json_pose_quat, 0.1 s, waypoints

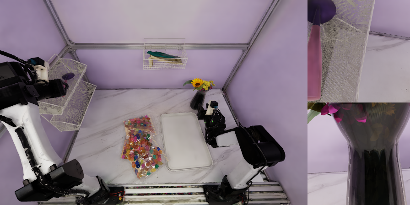R 448 -270 150, 100 3 -2, 3 -100 -7, 46. L 358 456 407, 82 5 -58, 13 -99 9, 46. Camera -54 58 795, 64 -1 -77, -1 -100 1
{"right": {"position": [0.448, -0.270, 0.150], "rotation": [0.036, -0.716, 0.013, -0.697], "gripper": 0.046}, "left": {"position": [0.358, 0.456, 0.407], "rotation": [0.010, 0.884, 0.077, 0.461], "gripper": 0.046}}

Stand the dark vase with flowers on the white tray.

{"right": {"position": [0.463, -0.275, 0.157], "rotation": [0.039, -0.710, 0.014, -0.703], "gripper": 0.080}, "left": {"rotation": [0.011, 0.885, 0.081, 0.459]}}
